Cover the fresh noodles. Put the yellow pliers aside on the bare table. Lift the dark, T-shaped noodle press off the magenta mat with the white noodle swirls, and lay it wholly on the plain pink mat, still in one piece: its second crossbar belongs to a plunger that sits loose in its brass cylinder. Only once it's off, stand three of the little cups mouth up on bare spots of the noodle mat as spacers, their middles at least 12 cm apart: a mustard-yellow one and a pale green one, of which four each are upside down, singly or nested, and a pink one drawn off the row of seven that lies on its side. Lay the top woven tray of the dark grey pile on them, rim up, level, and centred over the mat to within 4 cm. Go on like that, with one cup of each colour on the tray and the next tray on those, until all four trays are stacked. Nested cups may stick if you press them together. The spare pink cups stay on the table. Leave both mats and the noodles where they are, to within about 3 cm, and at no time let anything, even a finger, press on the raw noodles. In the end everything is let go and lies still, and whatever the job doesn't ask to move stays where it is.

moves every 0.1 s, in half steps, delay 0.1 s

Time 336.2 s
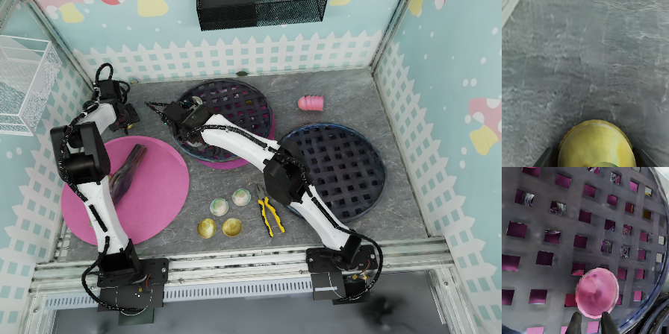C563 R469690385516578561584457533016 L375719417475586545587500549057

L503432480492500500490
L502394494500500500490
L497376510510500503490
L492360530522500505490
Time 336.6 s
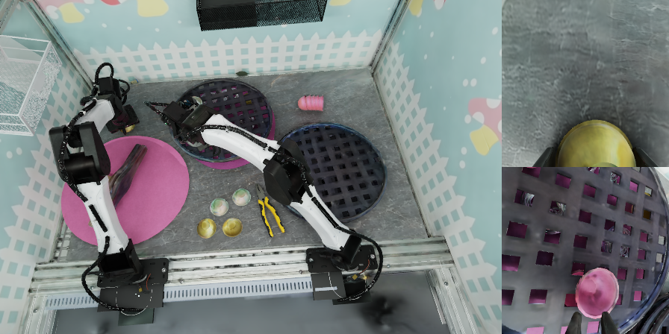C563 R469690385516578561584457533016 L376718412477591535587503548057

L492372536528500506490
L492386536530500506490
L494398534528500506490
L494402536530500506490
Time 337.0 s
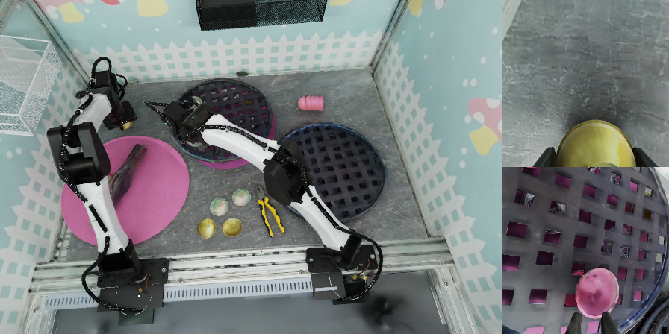C563 R469690385516578561584457533016 L377714412478592533588504548057

L492400538530500508490
L490400539532500508490
L492406540530500508490
L492422534526500506490
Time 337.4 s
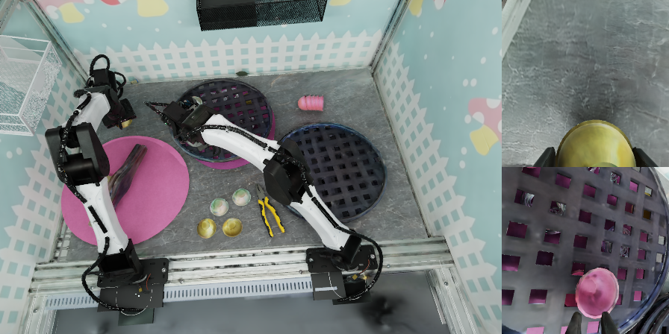C563 R469690385516578561584457533016 L376707414477589538588502548057

L495454524516500505490
L496490508506498502490
L498512498
L498518494
